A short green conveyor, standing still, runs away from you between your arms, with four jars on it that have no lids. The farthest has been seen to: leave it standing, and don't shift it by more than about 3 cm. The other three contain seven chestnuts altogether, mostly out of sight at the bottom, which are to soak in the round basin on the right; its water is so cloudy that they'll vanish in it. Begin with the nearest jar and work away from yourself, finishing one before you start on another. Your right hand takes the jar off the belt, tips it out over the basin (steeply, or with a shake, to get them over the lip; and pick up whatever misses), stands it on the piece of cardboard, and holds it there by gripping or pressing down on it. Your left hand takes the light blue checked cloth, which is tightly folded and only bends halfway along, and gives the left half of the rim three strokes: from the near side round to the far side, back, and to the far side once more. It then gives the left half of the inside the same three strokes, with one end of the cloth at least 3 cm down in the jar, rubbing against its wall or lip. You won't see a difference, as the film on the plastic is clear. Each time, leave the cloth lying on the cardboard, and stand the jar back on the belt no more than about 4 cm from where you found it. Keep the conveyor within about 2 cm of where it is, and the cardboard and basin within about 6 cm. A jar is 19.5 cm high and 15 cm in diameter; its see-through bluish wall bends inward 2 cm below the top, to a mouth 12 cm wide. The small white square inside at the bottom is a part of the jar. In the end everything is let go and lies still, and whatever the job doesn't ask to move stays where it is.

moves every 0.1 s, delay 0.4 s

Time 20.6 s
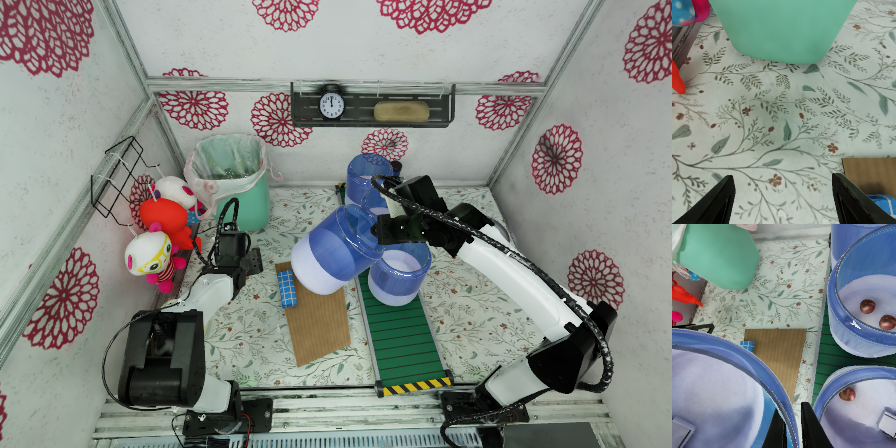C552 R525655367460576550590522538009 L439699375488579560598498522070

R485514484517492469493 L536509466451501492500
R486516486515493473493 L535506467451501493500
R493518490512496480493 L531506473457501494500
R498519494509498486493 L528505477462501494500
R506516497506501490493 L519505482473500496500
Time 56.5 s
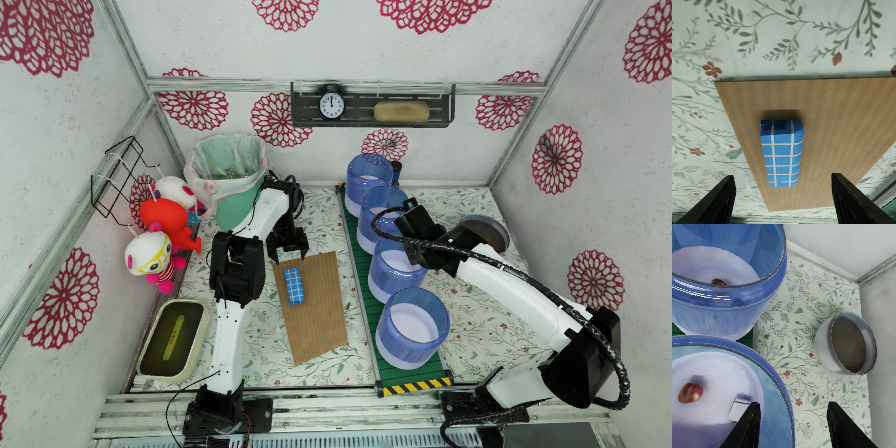C552 R564667373525569568589456513045 L470704377506598479598498522069

R500515496496499500500
R499513496497499501500
R499512496497499501500
R500512496496499501500
R500512496496499501500
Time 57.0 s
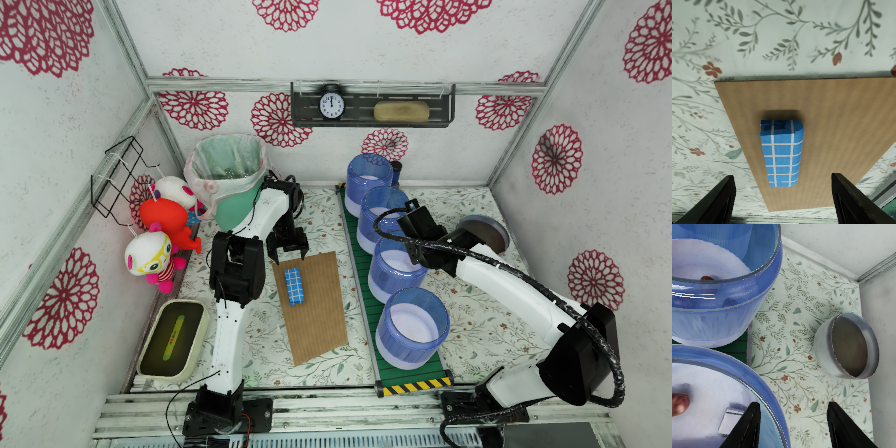C552 R566669374525569568589455512045 L470704377506598479598498522069

R500510497497499501500
R500507497
R499503499
hold
hold
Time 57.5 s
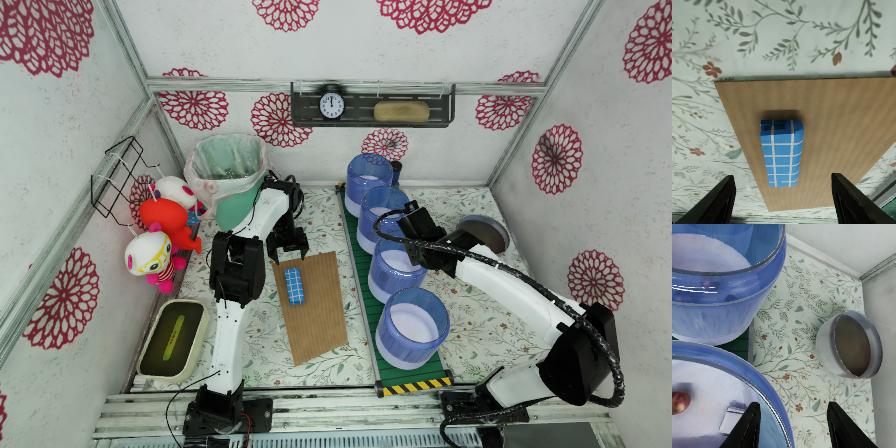C552 R566672374525570567589456514045 L470704377506598479598498522069

hold
hold
R500499500500500500460
R500499500500500500460
R500499500500500500476
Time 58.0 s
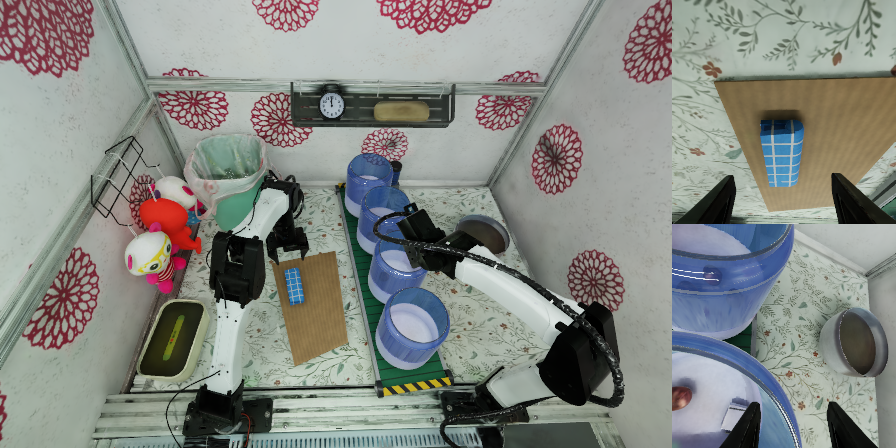C552 R565673373524571566589457515045 L470704377506598479598498522069

R500499500501500500488
R500499500501500500488
R500499500501500500488
R502496498499500499490
R503494495498500498490
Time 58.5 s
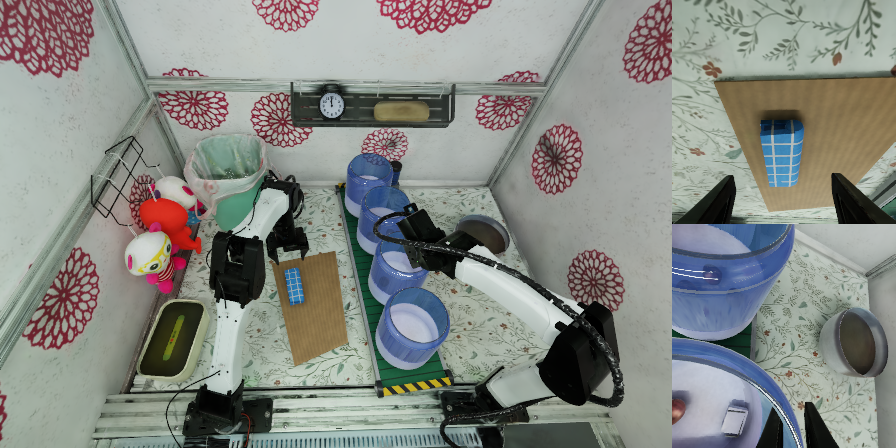C552 R565673373524571566589456515014 L470704377506598479598498522069

R504485493497500498490
R505476491497500498490
R503467493
R501460497502501500489
R499463499504501501490
R498469501504501502490
R500480501503501501490
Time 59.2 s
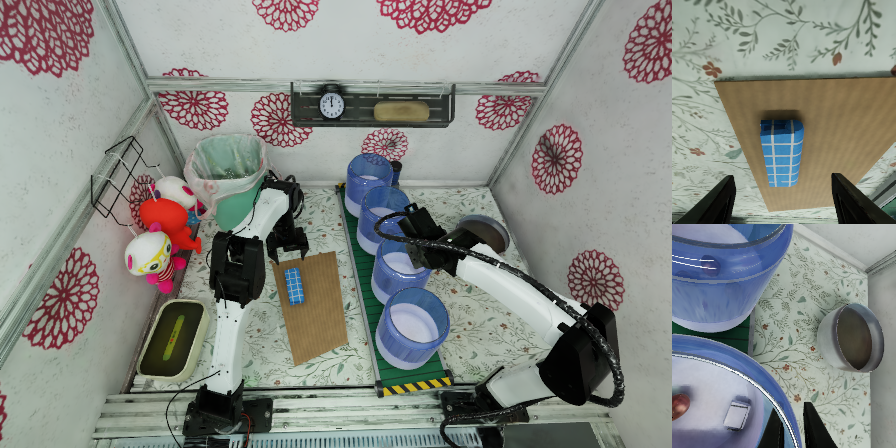C552 R566670371525574563588455517011 L470704377506598479598498522069

R500485501503501501490
R500489501503501501490
R500489502503501501490
R500489502503501501490
R499489502503501501490
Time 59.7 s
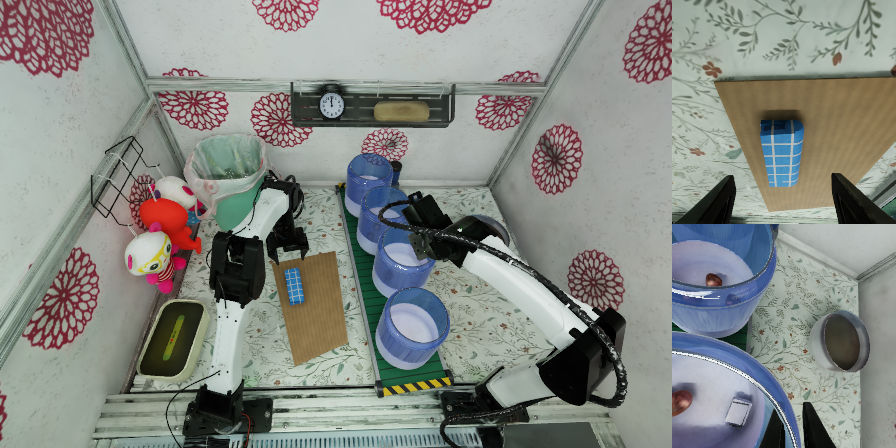C552 R566662372524573564588456517011 L470704377506598479598498522069

R499490502503501501490
R500492502503501501490
R501495501
R501497500
R500497500
R500498500
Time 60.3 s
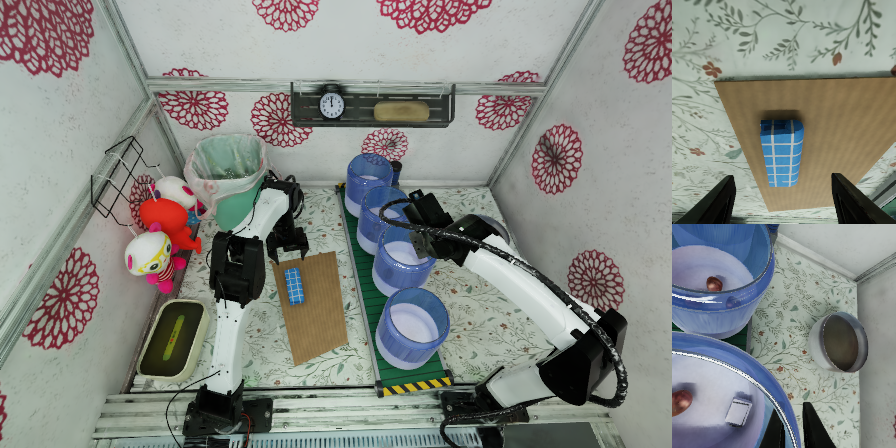C552 R566660372524572565589456516011 L470704377506598479598498522069

R500498500
R499498500
hold
hold
hold
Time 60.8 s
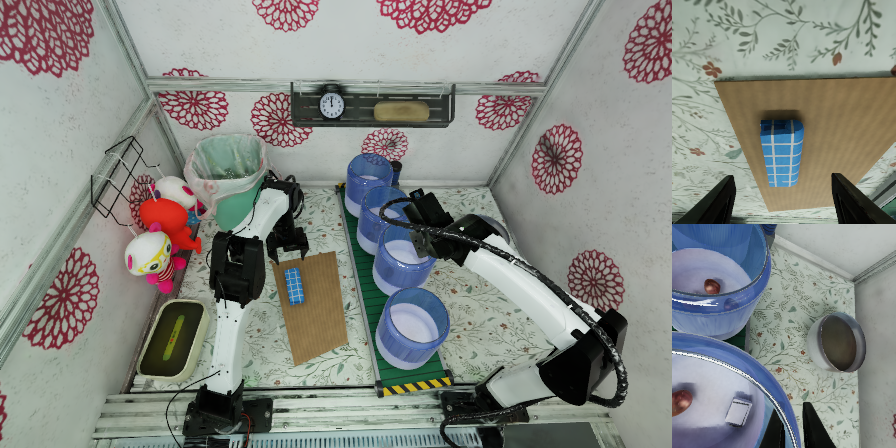C552 R566659372525572565589456515011 L470704377506598479598498522069

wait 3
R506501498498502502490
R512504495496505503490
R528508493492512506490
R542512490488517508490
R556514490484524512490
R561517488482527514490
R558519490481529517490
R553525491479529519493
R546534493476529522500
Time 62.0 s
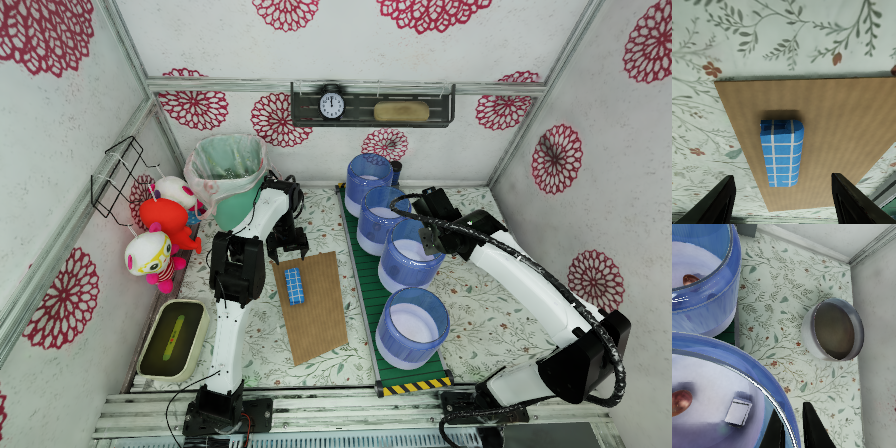C552 R581660372531578555593464499010 L470704377506598479598498522069

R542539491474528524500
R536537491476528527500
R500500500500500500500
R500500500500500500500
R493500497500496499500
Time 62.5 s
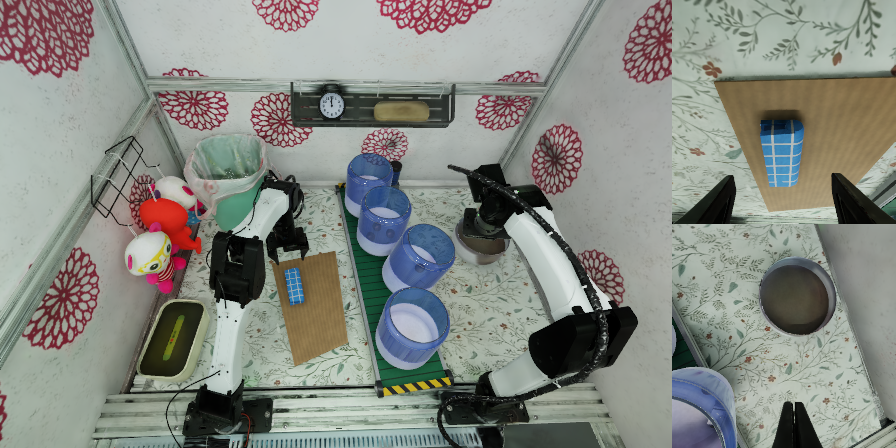C552 R603661375531589535592482465000 L470704377506598479598498522069

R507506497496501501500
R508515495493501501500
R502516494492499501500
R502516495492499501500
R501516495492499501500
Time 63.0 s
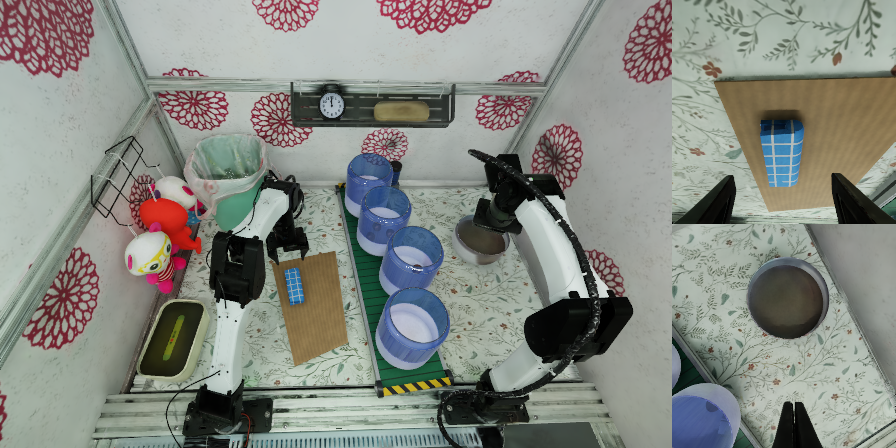C552 R607658377530589536589488456000 L470704377506598479598498522069

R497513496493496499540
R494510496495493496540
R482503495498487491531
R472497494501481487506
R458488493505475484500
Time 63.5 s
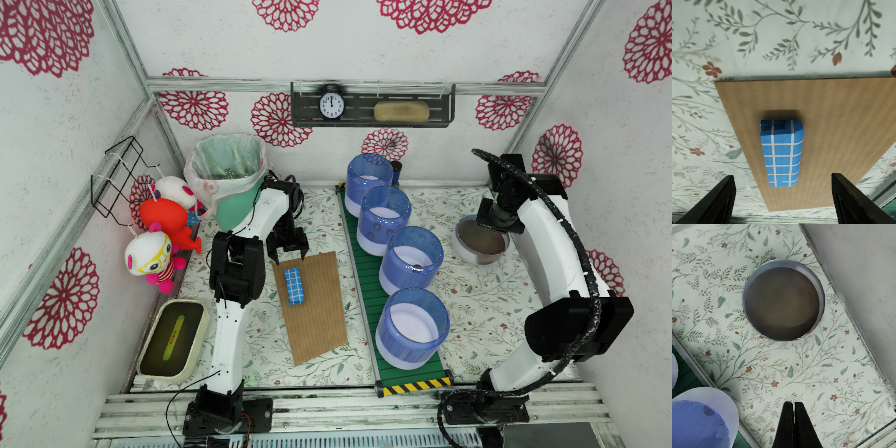C552 R607659377530589534589487457027 L470704377506598479598498522069

R453481492509472482500
R451483492510471481500
R450490492510471481500
R456499493508475483500
R460505493507478485500
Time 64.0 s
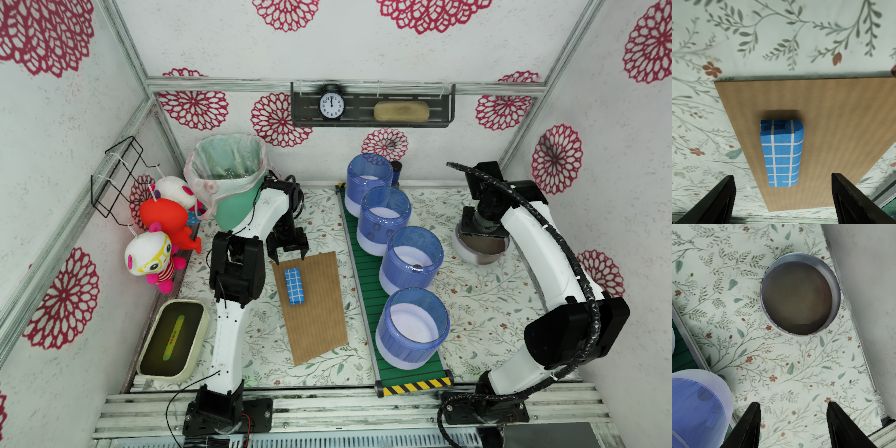C552 R594659375532585542595475479045 L470704377506598479598498522069

R473507494505484489500
R482508493503489493500
R493503496503494496500
R497498498503497498500
R499496499503499499500
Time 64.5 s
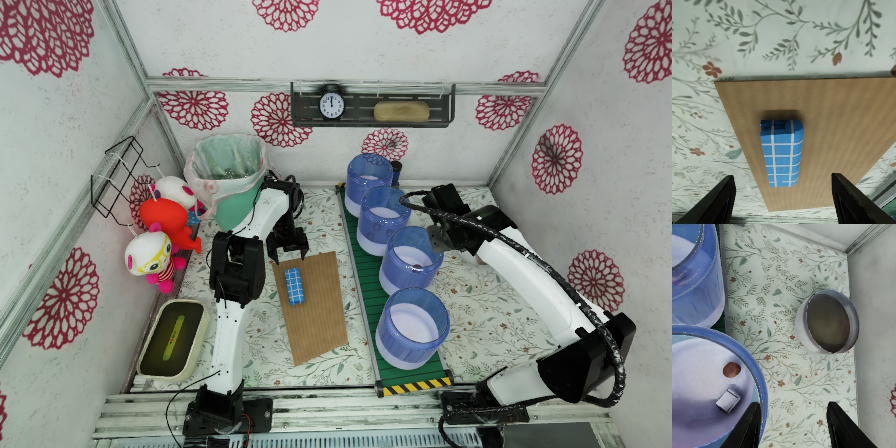C552 R574661370529576558590458510045 L470704377506598479598498522069

R500496498
R500497498
R500497498
R500498498
hold
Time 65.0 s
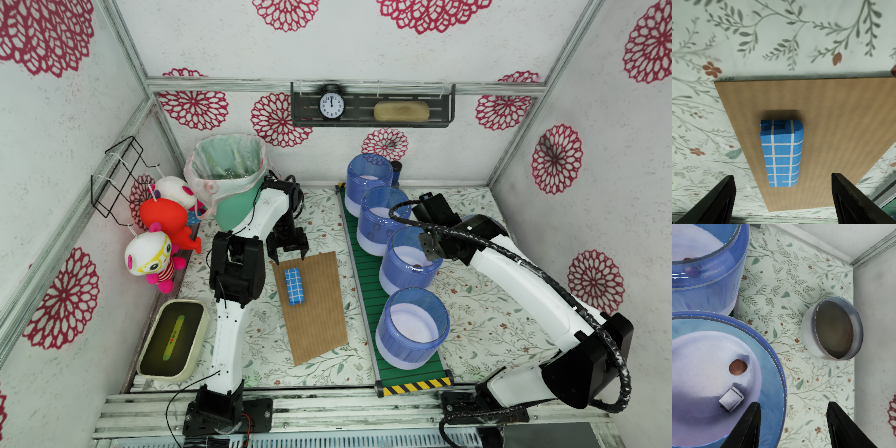C552 R573662370528575560589456513045 L470704377506598479598498522069

hold
hold
hold
hold
hold
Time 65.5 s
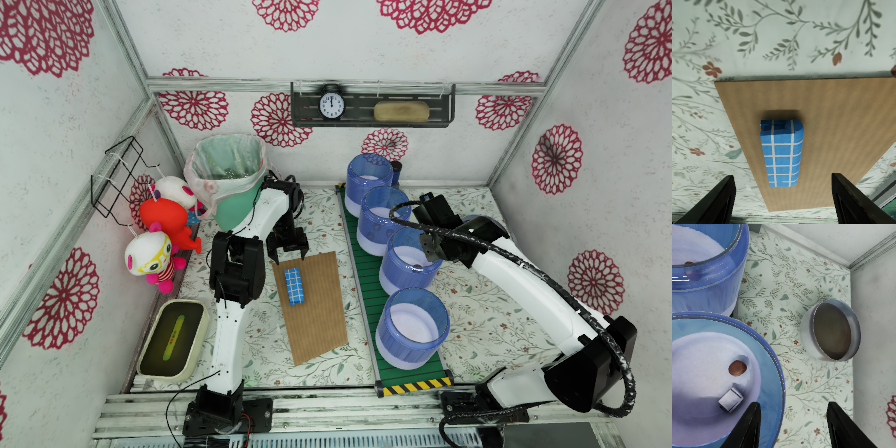C552 R573661369528574562588455513045 L470704377506598479598498522069

R496501505502498501500
R493502510505496502500
R493508514506496503500
R493512516506495503500
R497514517505496503500
R501516517503497503500
R504514516502499503500
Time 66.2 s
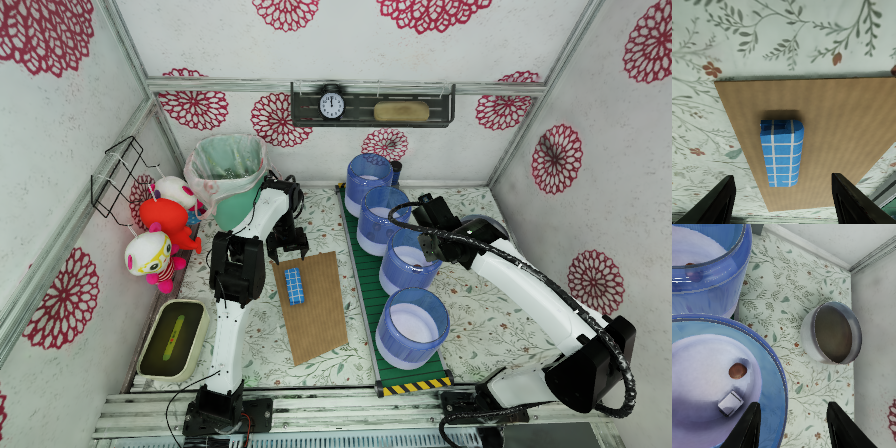C552 R572663371527572564588455514045 L470704377506598479598498522069

R506514514
R504512510500500502500
R503512507498500502500
R501508506
R500508505
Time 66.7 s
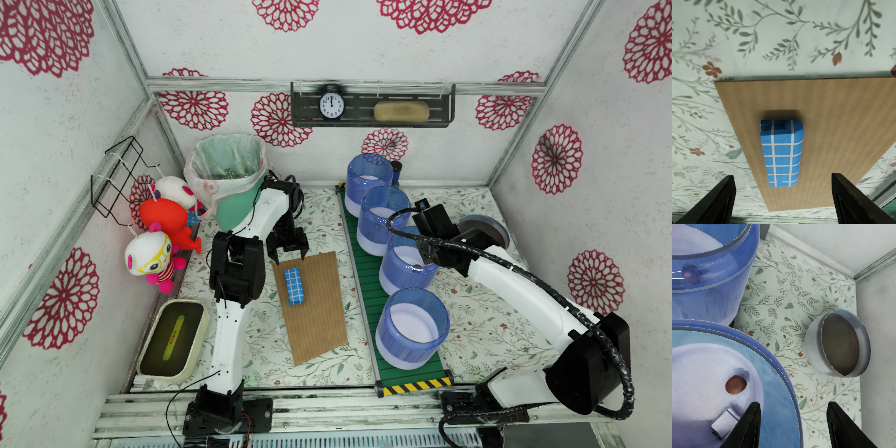C552 R573670375525570567588454515045 L470704377506598479598498522069

R500508504
R499508503
R500508503
R500507503
R500505502
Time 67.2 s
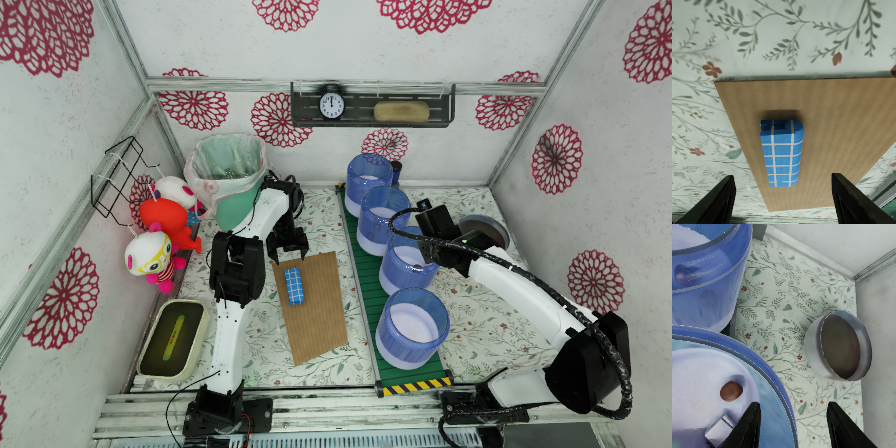C552 R574671376525570567588454515045 L470704377506598479598498522069

R499502501
hold
hold
hold
hold
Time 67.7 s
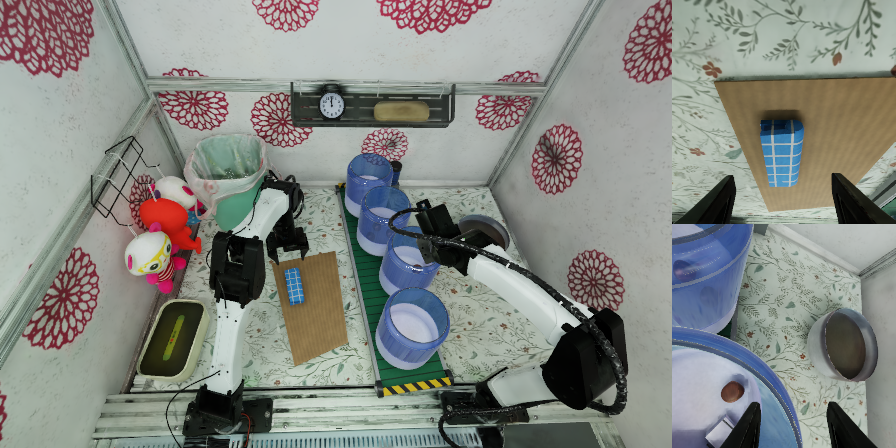C552 R574673377524572566588456516045 L470704377506598479598498522069

R500500500500500500460
R500500500500500500460
R500500500500500500476
R499500500500500501489
R499500500501501501489
R499500500501501501489
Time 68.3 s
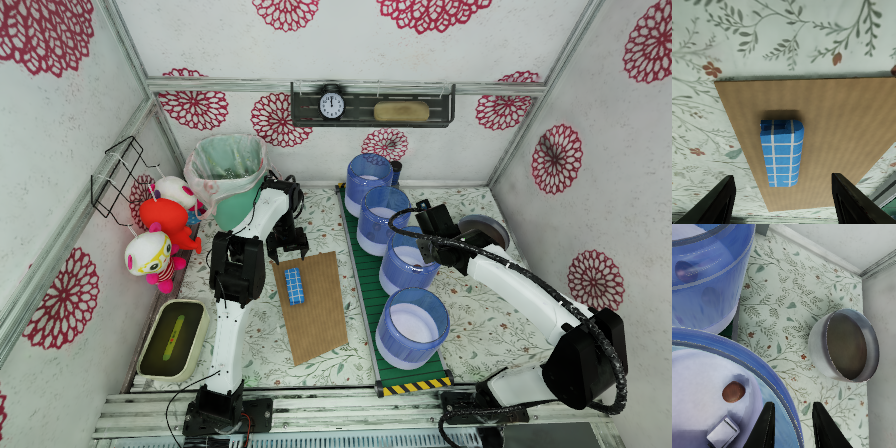C552 R574673377524571566588455516012 L470704377506598479598498522069

R500497497499501500490
R502495494498501499490
R503486491497501499490
R504477489497501499490
R504468489499501499490
R501460493
R499460497505501502490
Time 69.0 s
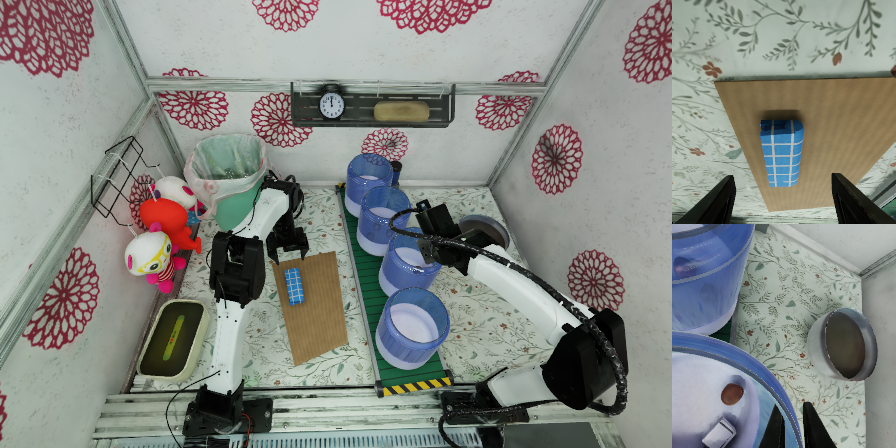C552 R574673376525572565588455517011 L470704377506598479598498522069

R497462500506501503490
R498472499506501503490
R498479499505501503490
R498483498504501502490
R498482499505501502490
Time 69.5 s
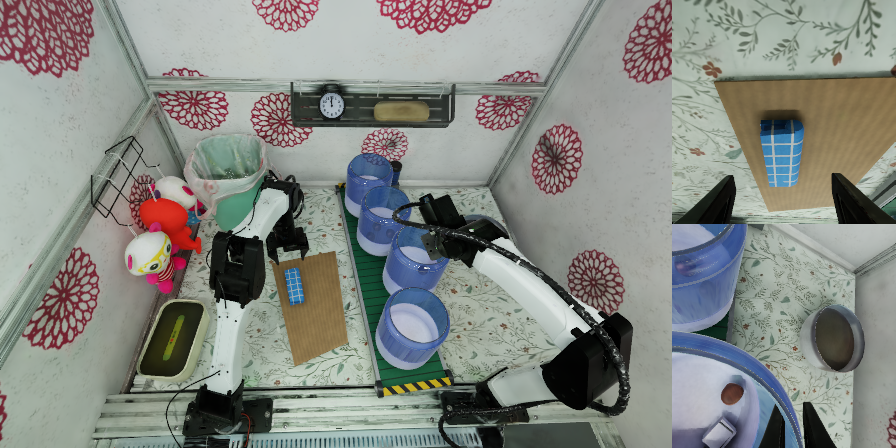C552 R575664374526574563587454518011 L470704377506598479598498522069

R498482499505501503490
R498481500505501503490
R498482500505501503490
R499486500505501502490
R500492499503500501490
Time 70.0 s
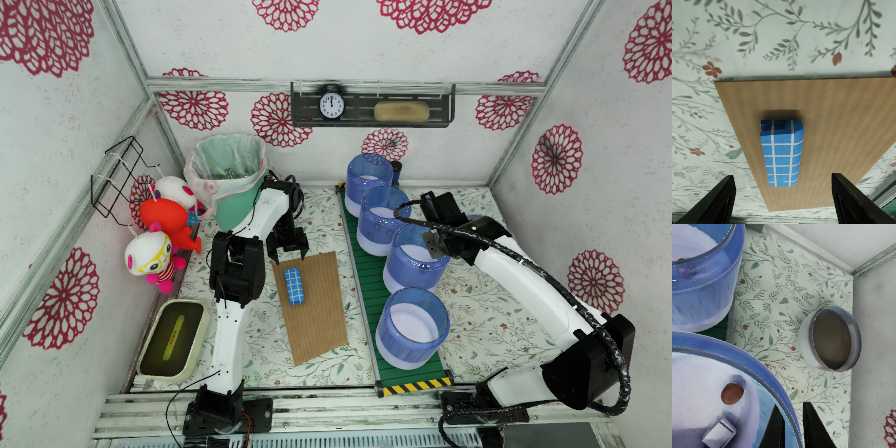C552 R575664374526574562587454518011 L470704377506598479598498522069

R501496499
hold
hold
hold
hold
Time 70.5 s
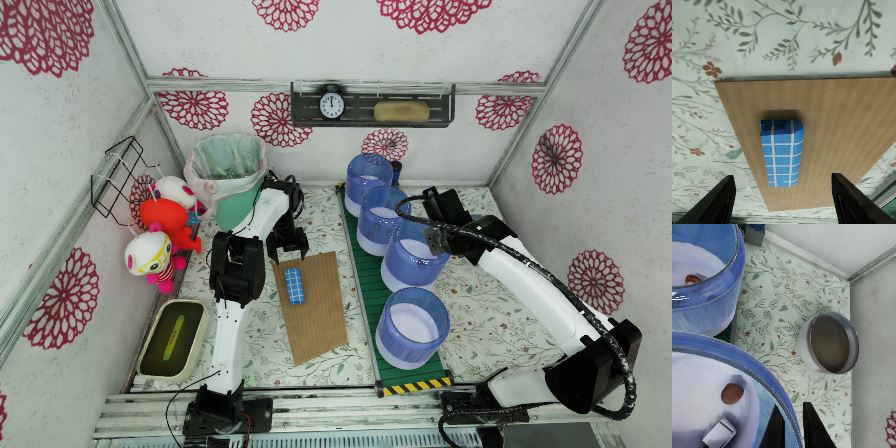C552 R574659374524572565589456516011 L470704377506598479598498522069

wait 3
R506505498497503501490
R512509494493507502490
R526514492488514506490
R537517492484521509490
R546521494480527512490
R548525493478530515490
R546527493478531518490
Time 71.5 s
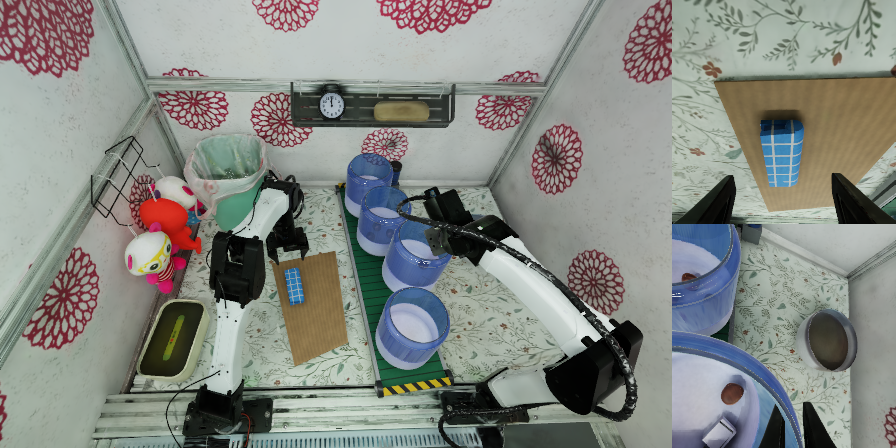C552 R579659373528575561590458510011 L470704377506598479598498522069

R544527492479531521490
R539527492481531523490
R535526493483532525490
R529526495485532527490
R525526496487532529490
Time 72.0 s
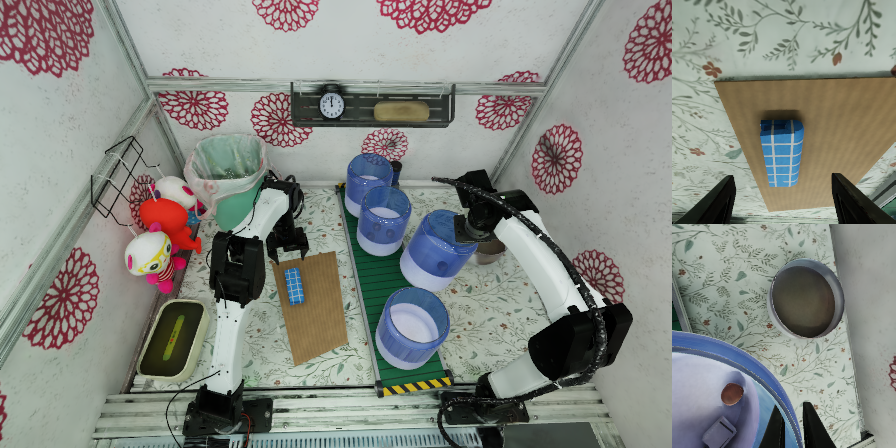C552 R602664375533588533594473478011 L470704377506598479598498522069

R518526500489533530490
R512525502491533532490
R503524509495533533490
R496524514497534534490
R487522522501534534490
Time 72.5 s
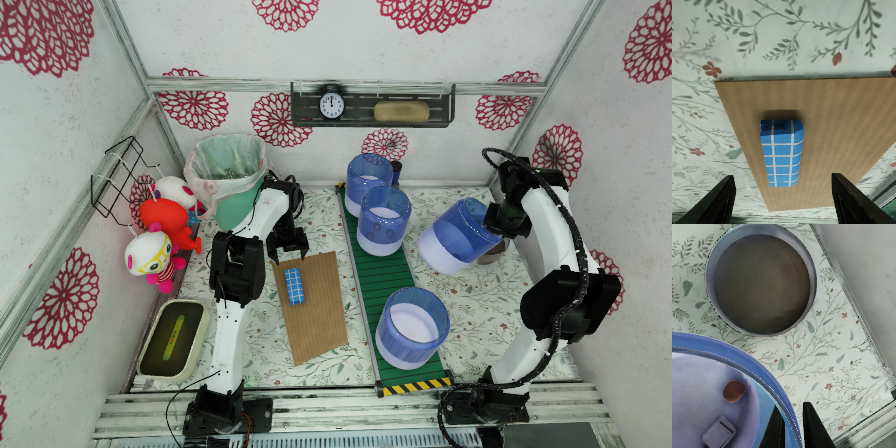C552 R620670378519597514580493440011 L470704377506598479598498522069

R481520530504534534490
R474518538508534534490
R471515548513535533490
R467511557518534532490
R463510561520533532490
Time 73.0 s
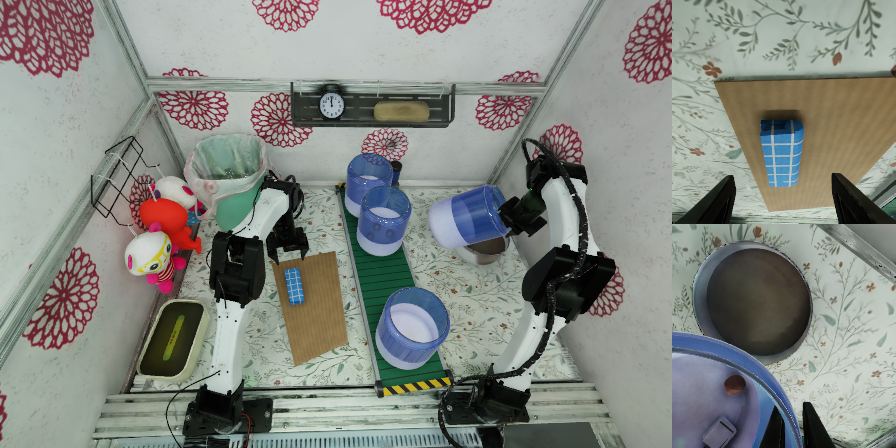C552 R624677385497599514551514415011 L470704377506598479598498522069

R457505560523528530490
R452494560528524528490
R454483550532515526490
R461474543535509525490
R473471532536502524490
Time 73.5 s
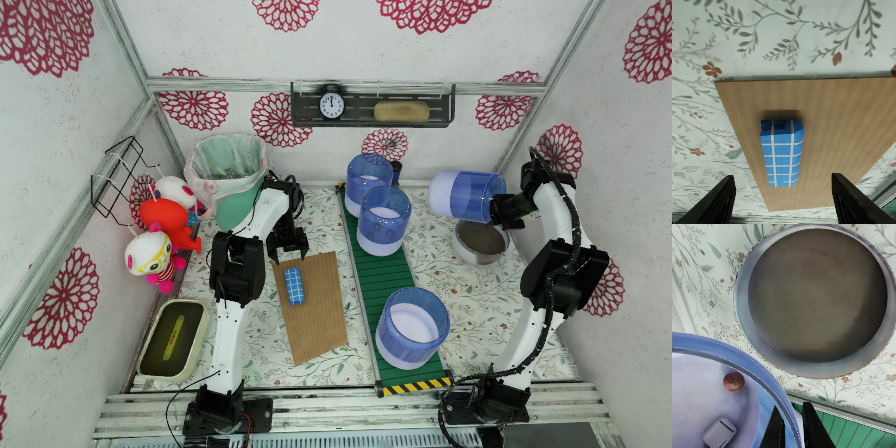C552 R616686402481592535504536407011 L470704377506598479598498522069

R481473523535497523490
R487477514531494521490
R491478508528494519490
R495476506524495515490
R495473504521495512490
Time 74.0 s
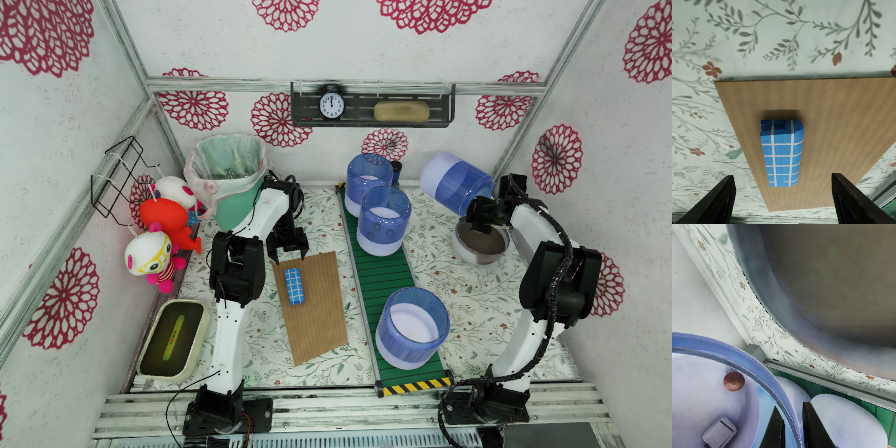C552 R603690411469573561476556421011 L470704377506598479598498522069

R494469505519494509490
R494469504518494507490
R494470503517493506490
R494472502516494506490
R494473501516494506490
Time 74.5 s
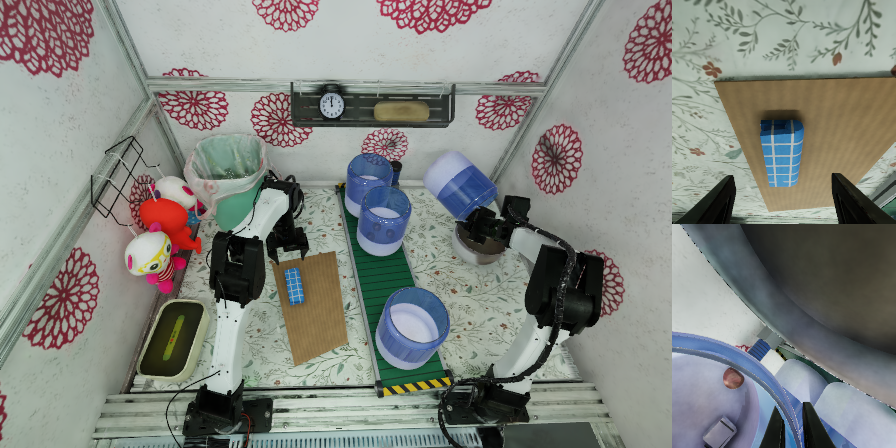C552 R602693410460556572464563431011 L470704377506598479598498522069

R495473501515494506490
R495472500515494506490
R496471501516494505490
R495473499516493505490
R495474499515493505490
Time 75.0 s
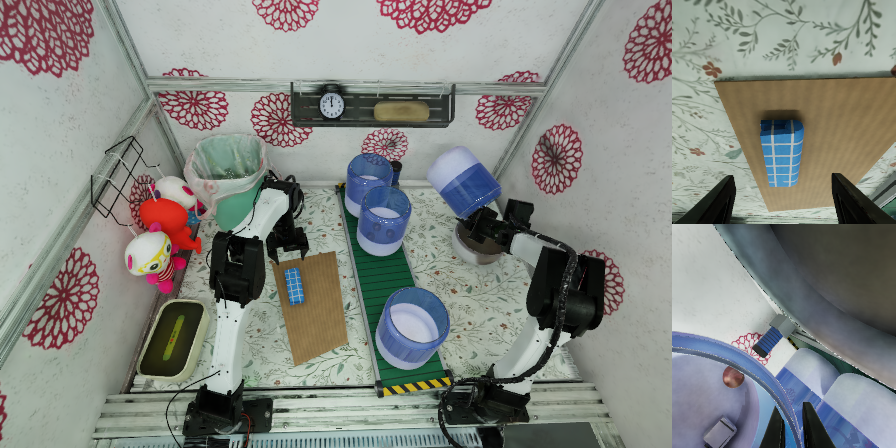C552 R602690411457547577460566437011 L470704377506598479598498522069

R495476498514494504490
R495478498513494503490
R495481497511494502490
R496483496510494501490
R497484497509494501490
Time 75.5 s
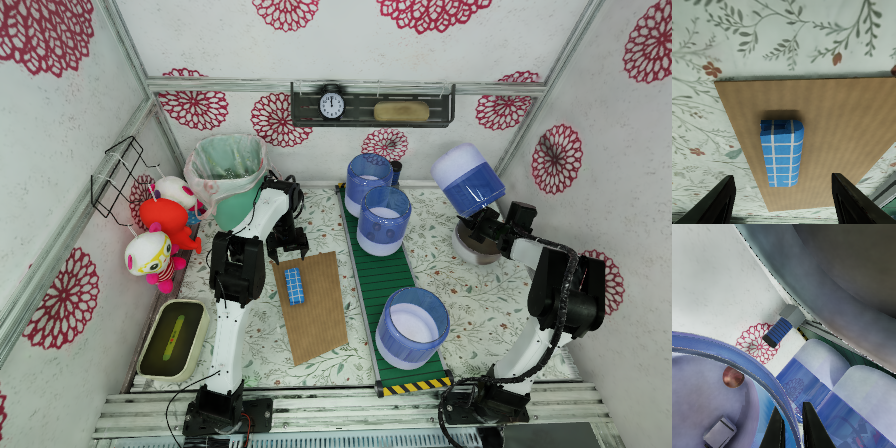C552 R602687412454538580455568442011 L470704377506598479598498522069

R496485497509494500490
R496485497509494500490
R496485497508494500490
R496486497508494500490
R496486496508494500490
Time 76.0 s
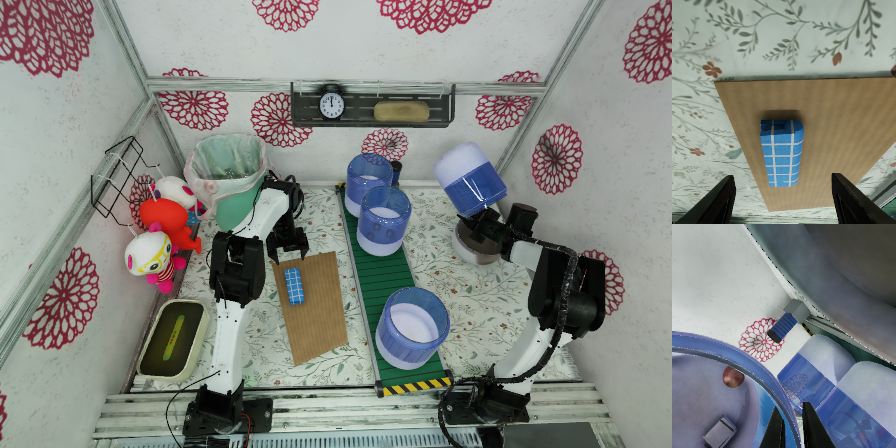C552 R602687411454536581454568443011 L470704377506598479598498522069

R496487497507495499490
R496489498506496499490
R497491499504497499490
R498495500503498499490
hold
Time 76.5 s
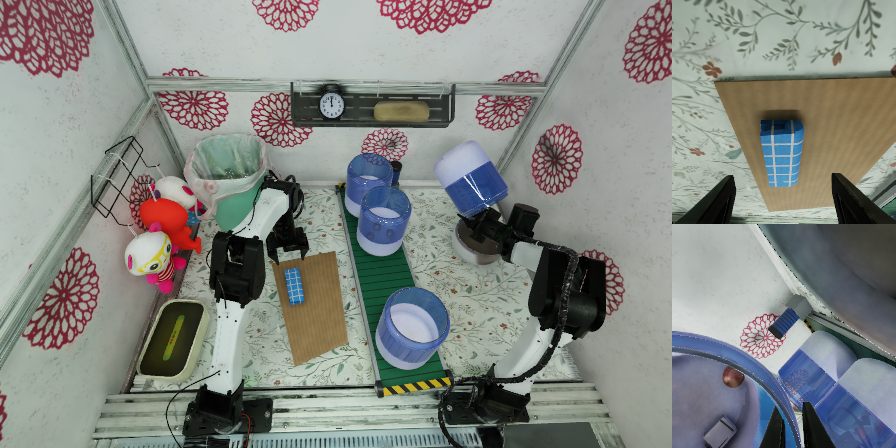C552 R602685411451532581455570445011 L470704377506598479598498522069

R501502500
R501503500
R501504500
R501503500
R501503500
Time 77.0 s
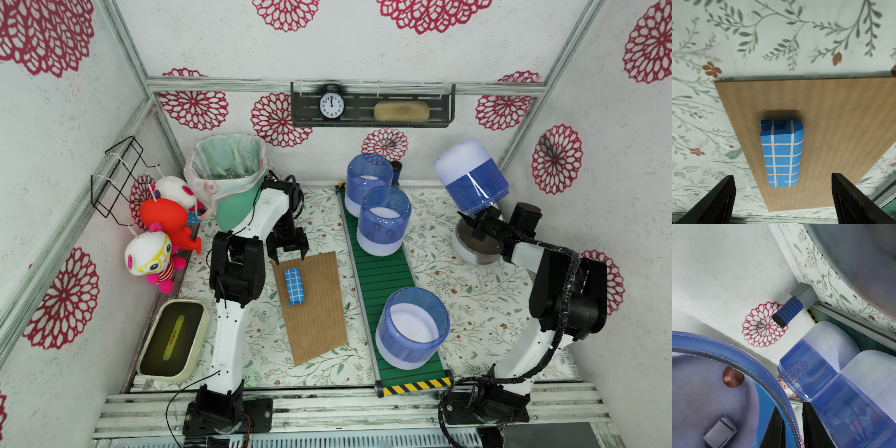C552 R600682411449529581457573447011 L470704377506598479598498522069

R501503500
R501503500
R501503500
R501503500
R505517496490502495490
R509531491481504490490
R512527494480504488490
R512514500483503488490
R520492484493505492490
R528480465499507496490
R511489487500503498490
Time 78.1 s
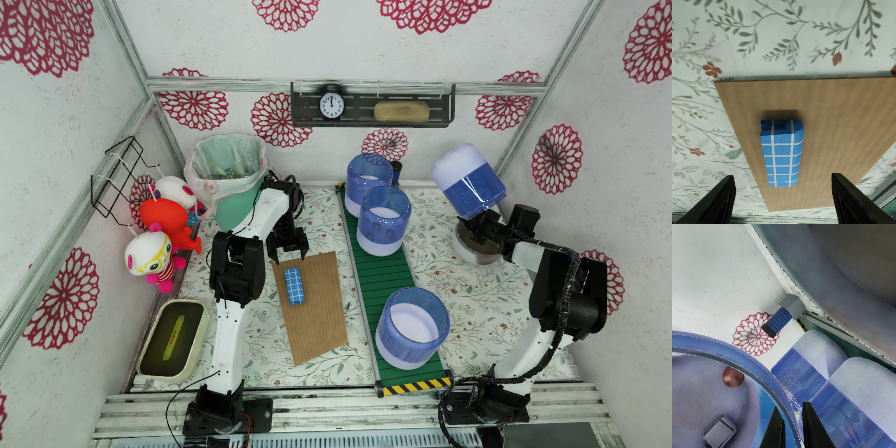C552 R603690409454544577461567437011 L470704377506598479598498522069

R489499523501497499491
R493499508501497500491
R509496471499502501491
R503499489500501501491
R487499532503497501491
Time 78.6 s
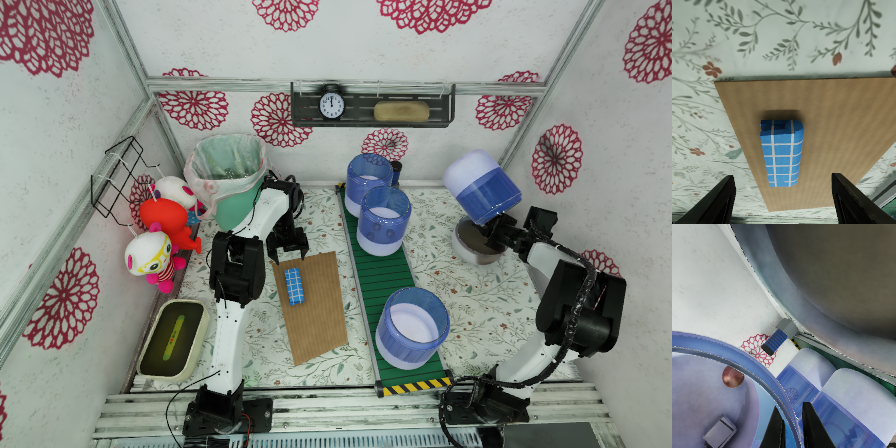C552 R611685404462548579461569439011 L470704377506598479598498522069

R475497549506492501491
R474500536505492503491
R489496513505497505491
R499489508508499506491
R499489507508499507491
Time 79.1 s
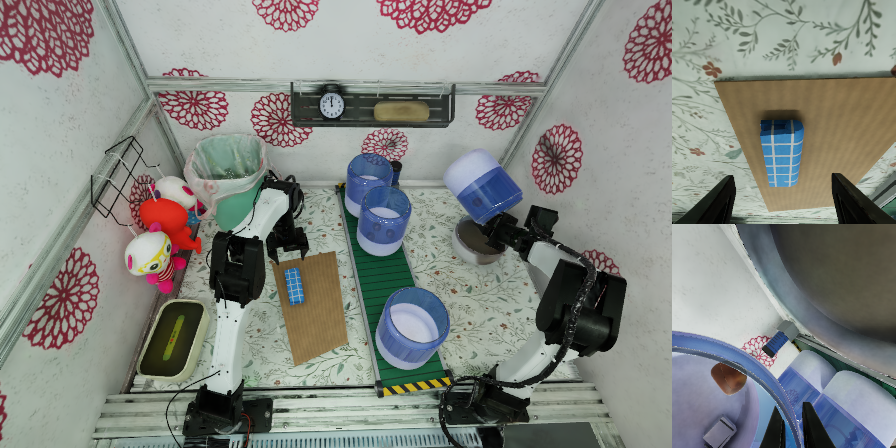C552 R606687409458548577464569437011 L470704377506598479598498522069

R498493504507499508491
R496498501505499507491
R496501500503499506491
R497500501502498504491
R498498502502498503491
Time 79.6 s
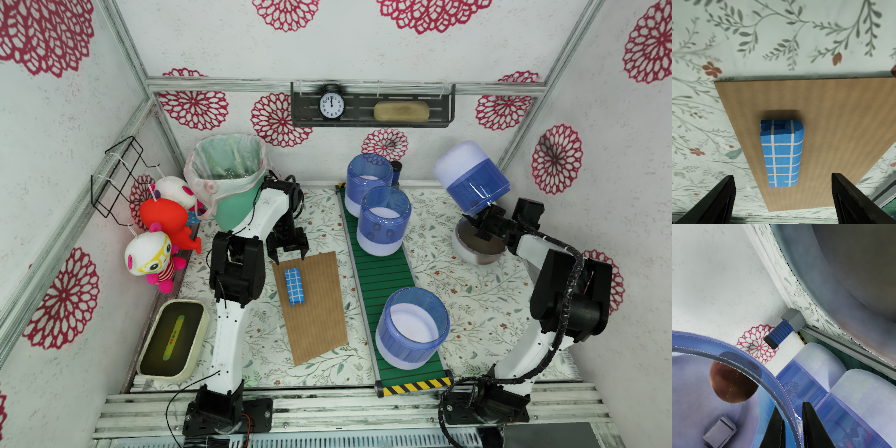C552 R605685411456541580461572442011 L470704377506598479598498522069

R498498503502498503491
R497498503501499503491
R497499503501499503491
R497499503501499503491
R497500502
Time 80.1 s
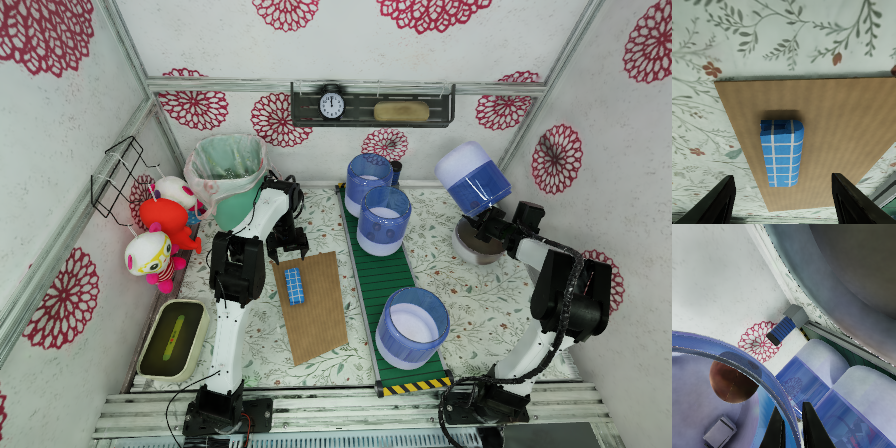C552 R605685410455539580460571443011 L470704377506598479598498522069

R497501502
R498503501
R499505501
R500505500
R500503500
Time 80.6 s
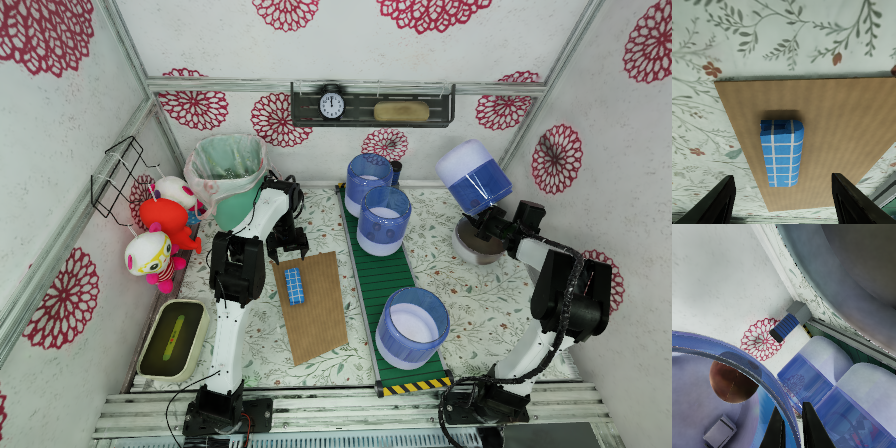C552 R605684411454537581459572444011 L470704377506598479598498522069

hold
hold
hold
R497491493505491504491
R493481487511483508491
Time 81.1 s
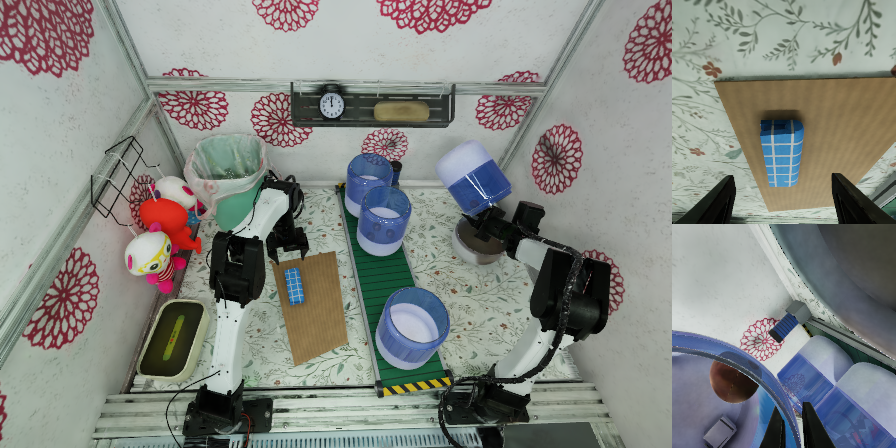C552 R605685411454537581458571443011 L470704377506598479598498522069

R496476481515478511491
R501475477517477512491
R503483478513480511491
R504489480509483510491
R517491479504494506491
R533492476501504503491
R512499490499502501491
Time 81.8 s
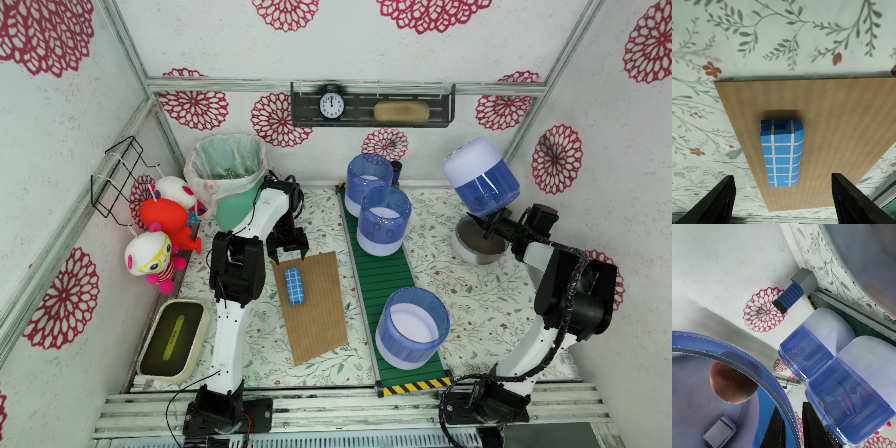C552 R606678406436518574460574447011 L470704377506598479598498522069

R483501505499496500491
R491492499500498500491
R516485487500504500491
R508492496500502500491
R484499509500497499491
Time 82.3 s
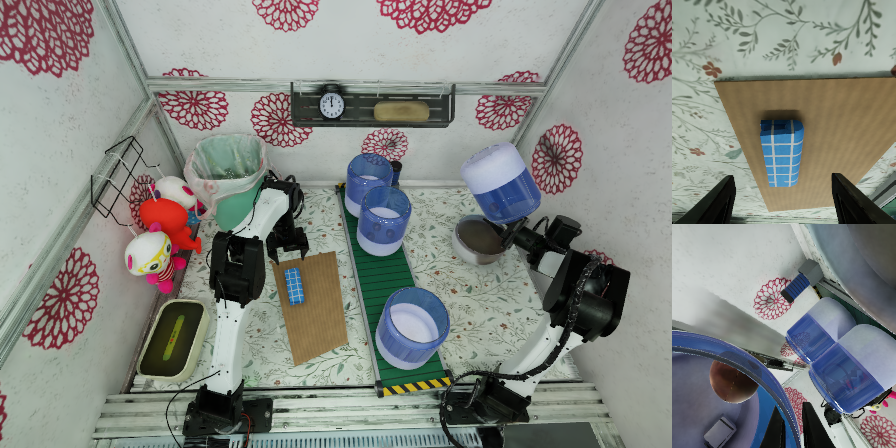C552 R614678401434513574456574448011 L470704377506598479598498522069

R468501512500493499491
R471500511500493500491
R492499506
R506498504
R506497504
